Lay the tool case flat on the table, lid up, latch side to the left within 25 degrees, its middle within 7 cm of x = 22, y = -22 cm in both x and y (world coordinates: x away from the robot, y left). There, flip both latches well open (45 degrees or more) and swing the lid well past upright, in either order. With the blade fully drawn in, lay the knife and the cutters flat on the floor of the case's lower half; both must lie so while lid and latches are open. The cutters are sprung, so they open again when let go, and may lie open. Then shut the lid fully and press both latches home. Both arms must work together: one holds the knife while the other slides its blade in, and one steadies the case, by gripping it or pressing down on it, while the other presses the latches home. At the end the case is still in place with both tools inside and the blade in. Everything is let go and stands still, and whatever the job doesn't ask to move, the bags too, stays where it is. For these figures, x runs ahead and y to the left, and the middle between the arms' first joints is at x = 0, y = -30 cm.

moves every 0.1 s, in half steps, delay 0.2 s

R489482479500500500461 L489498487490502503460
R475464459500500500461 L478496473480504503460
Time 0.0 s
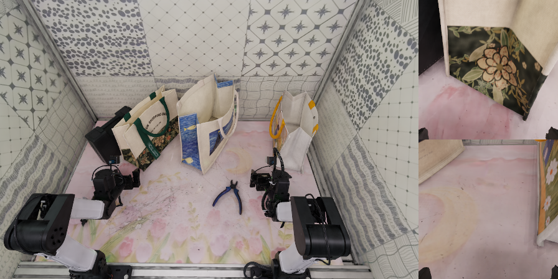C551 R553707373493544590600504505095 L406708375503546589600495499096

R468448442500500500479 L470492462470508506479
R477460457 L478492471476508505500
R481476453488504499500 L482502469470510506500
R477494443476504497500 L483512459462512504500
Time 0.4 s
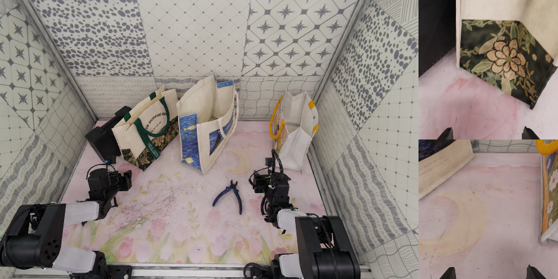C551 R548697368491539592600503508057 L401706371502552585600496500057

R468484434474502498500 L473506454460512504500
R471482444468500494500 L467494446456514507500
R475492453455500491500 L464496434450518507500
R478510463445500487500 L463500422442520508500
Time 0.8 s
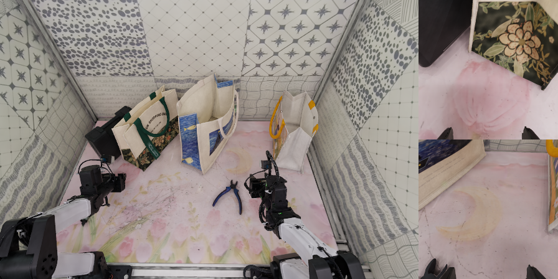C551 R542693359489546588599503511057 L396706366502565576600499498057

R482522463441498486500 L463504412438520506500
R486530465439496486500 L466504408436522504500
R488534465439496486500 L468504404436522504500
R486528467441494486500 L468506402434522504500
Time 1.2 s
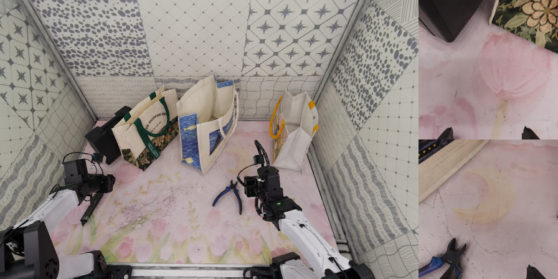C551 R536693356490569572599500514057 L386703357501583555600503493057

R482522467443492487500 L468508400432522502500
R482518467443492487500 L464504398432520504500
R480516465445490489500 L464498400434518504500
R486512469459494492500 L477498417450516503500
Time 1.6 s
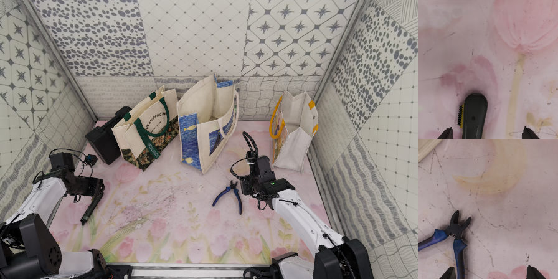C551 R534695354493586551598497518057 L379702348502595531599503485057

R488512467464494494500 L481496425454514503500
R488508469466494494500 L482496429458514501500
R485504479468494496500 L478492437460512502500
R485502483472494498500 L481492443464510502500
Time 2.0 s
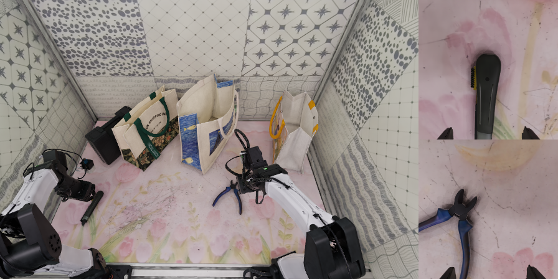C551 R532697351495593536598496522057 L375702341501599515598502480057

R485504477468494496500 L491492454472508500500
R482504475464492494500 L498494464480506497500
R481504477464492494500 L500494472486502497500
R482504473464492494500 L503494476488502497500
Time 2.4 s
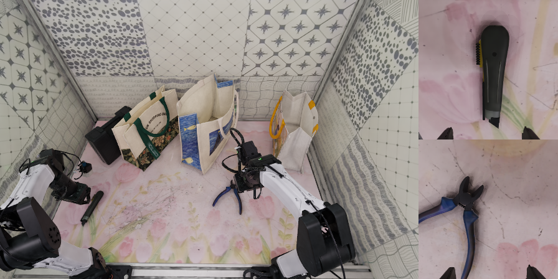C551 R530698351497597524597497524057 L372702337499600504597502477057

R486504469462492494500 L503494480490502497500
R486502469459490492500 L503494482490502497500
R488500473468492496500 L503494484492500498500
R494500472478494497500 L503496488494500498500
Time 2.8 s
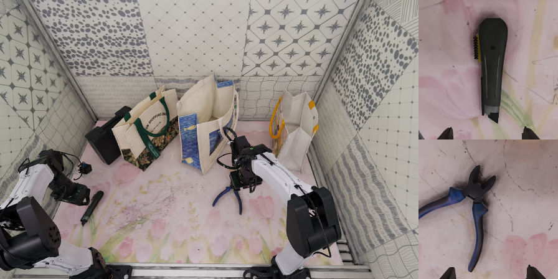C551 R527699350499600509596498527057 L372701335500600502597501476057

R498496472484496499500 L504498492
R499496480488496499500
R499494484490496499500
R497494488492496500500
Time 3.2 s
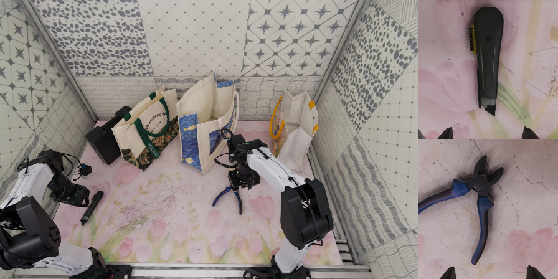C551 R527700348500600502596499529057 L373701334501600499597499476057

R497496490494496500500
R498500492
R500502494
hold
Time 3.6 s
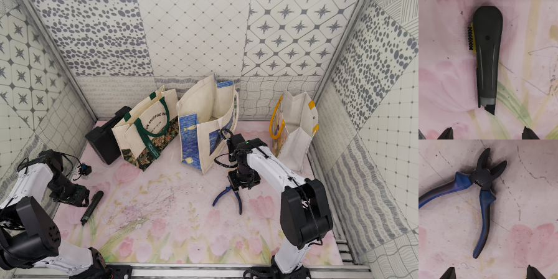C551 R527699347500600500595500530057 L373701334501600499597499476057

hold
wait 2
R498530502 L498528500
R498558502 L500556498
R498560500 L500558496
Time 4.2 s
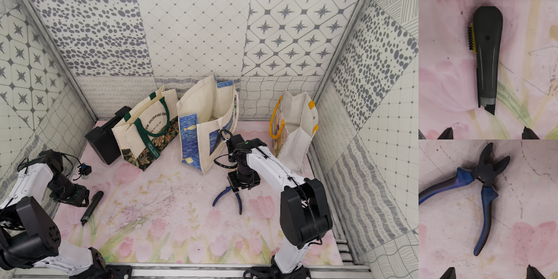C551 R526700347500600499595500531057 L372702334500600500597500476057

R498566498 L502564494
R496560504 L498558502
R496548504 L498548502
R498546502 L498546500
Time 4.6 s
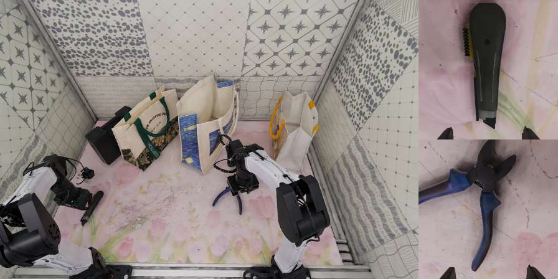C551 R526708346501600498595500531057 L373709333501600499597499476057

R498542504 L498542500
R500542502 L502544496
R500534498 L502534496
R502530498 L502530496
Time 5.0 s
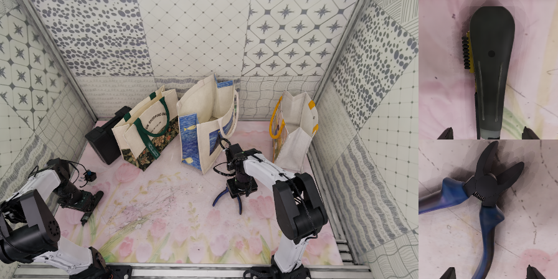C551 R526714347500600499595500531057 L372715334500600499597500477057

R502528498 L502526496
R502530496 L504530492
R502532494 L506532492
R502530494 L506532492
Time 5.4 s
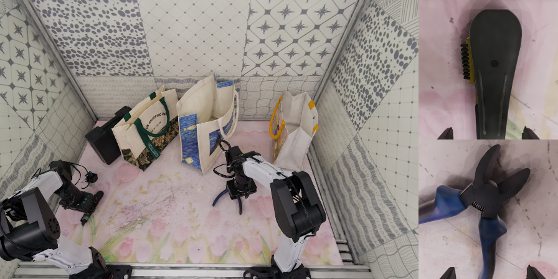C551 R526717347500600499595500531057 L372717334500600500597500477057

R502528494 L504530492
R504522494 L504522492
R504516494 L506518492
R504514494 L505514490
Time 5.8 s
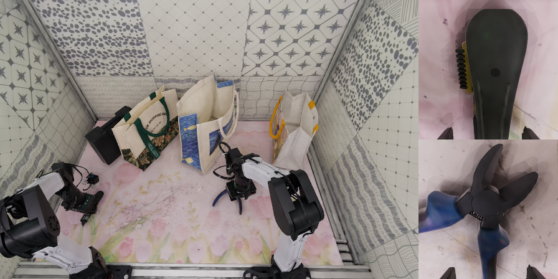C551 R526719348500600500595500531057 L372720335500600500597500477057

R504512492 L505514488
R504512492 L507514488
R504512492 L507512488
R504510492 L505510488
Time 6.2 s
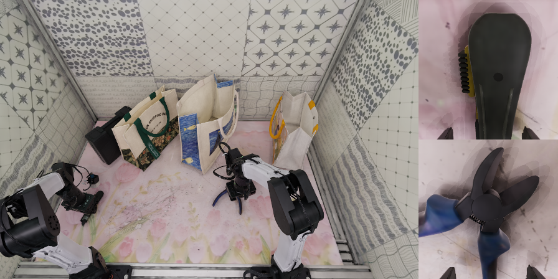C551 R526720348500600500595500531057 L372720335500600501597501476057

R502506496 L502506494
L500504498
hold
hold
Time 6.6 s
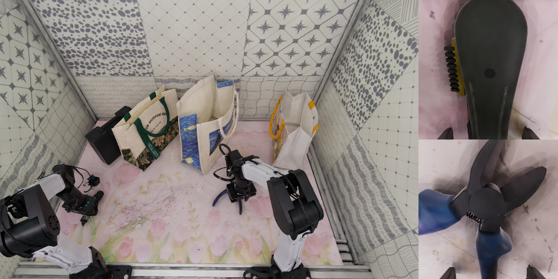C551 R526721347500600499595500531057 L373722333500600499597500476057

hold
hold
R502500498500502498460 L502500498502500500460
R502500498500502498460 L502500498502500500460
R502500498500502500462 L502498498500500500462
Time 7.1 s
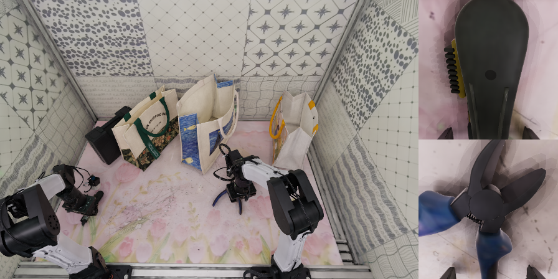C551 R526721347500600499595500531038 L372722333500600499597500476039

R502500500502502500482 L502500498500500500475
R502500500502500498488 L502500498500500500475
R502500500502500498488 L502500498500500500475
R502500500502500498488
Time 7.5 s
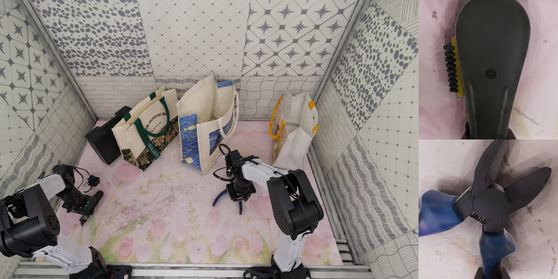C551 R526721347500600499595501530013 L372722333500600499597500476026

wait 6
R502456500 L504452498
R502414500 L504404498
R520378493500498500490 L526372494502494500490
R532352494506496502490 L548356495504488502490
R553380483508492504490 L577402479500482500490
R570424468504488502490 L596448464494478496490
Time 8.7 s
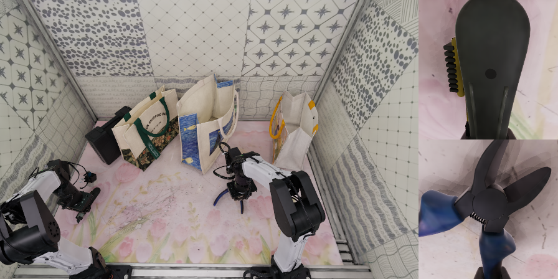C551 R527711345501600498595500531013 L374708334498600502597502477026

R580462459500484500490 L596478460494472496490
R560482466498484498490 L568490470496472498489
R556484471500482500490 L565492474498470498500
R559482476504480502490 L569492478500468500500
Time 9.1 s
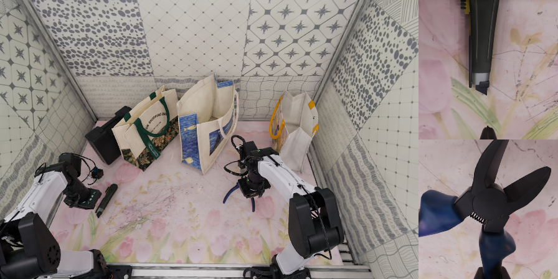C551 R538704340501600497595500532013 L389702329500600500598500481000

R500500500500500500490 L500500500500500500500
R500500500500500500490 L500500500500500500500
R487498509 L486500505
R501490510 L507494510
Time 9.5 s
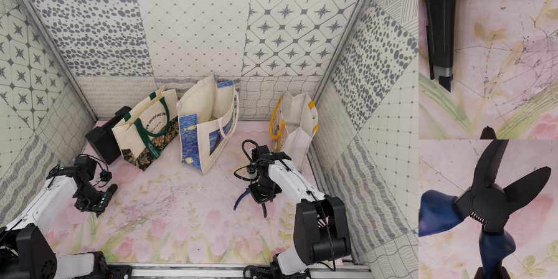C551 R543705337503600494593499536013 L392703327500600498599499489000

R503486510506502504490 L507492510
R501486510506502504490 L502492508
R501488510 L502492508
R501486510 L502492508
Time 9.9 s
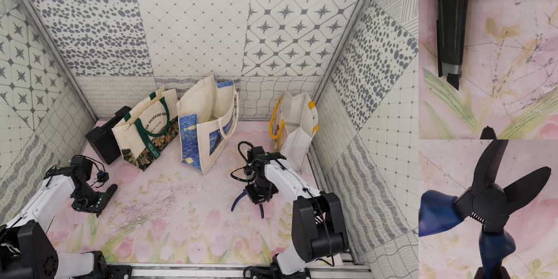C551 R543705337503600494594499535013 L393704327500600498599500487000

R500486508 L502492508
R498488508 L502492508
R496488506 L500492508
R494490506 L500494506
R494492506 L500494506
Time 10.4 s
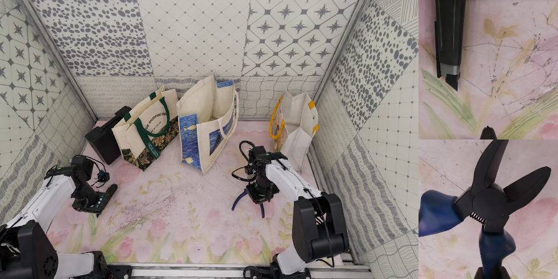C551 R543705337503600495594499534013 L393703327500600498599500486000

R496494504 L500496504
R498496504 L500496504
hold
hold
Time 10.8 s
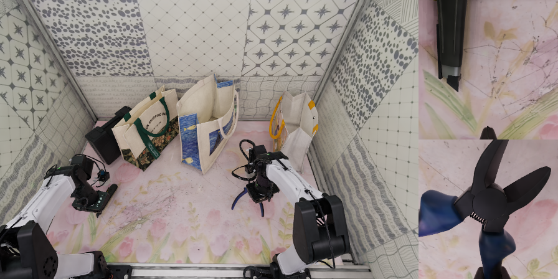C551 R543704338502600496594500534013 L393703328500600499599500487000

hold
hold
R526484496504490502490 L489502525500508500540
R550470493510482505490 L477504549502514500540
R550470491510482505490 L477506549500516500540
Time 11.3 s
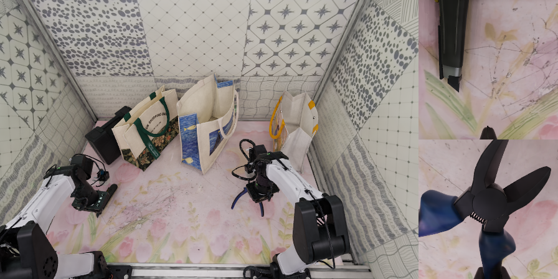C551 R543704338501600497594500535013 L393702328499600500599501487014

R557486475504480502490 L475512548500518498517
R560510458496478500490 L476514542498520498510
R567524448490478501490 L473514548500522498500
R575526443490478501490 L478526539500520498500
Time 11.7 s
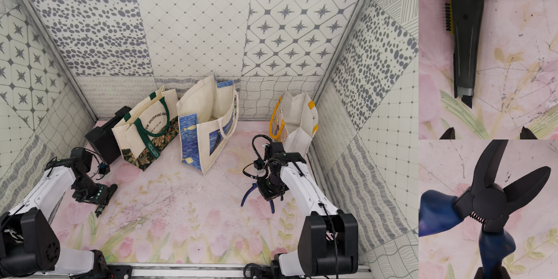C551 R555698337499600505592499540013 L389702338499600502598501479055

R573522445492474500490 L484536527498516498500
R567520448494474502490 L489544519498512498500
R565528448492474502490 L493550512498510498500
R563536450492472502490 L494556504498506498500
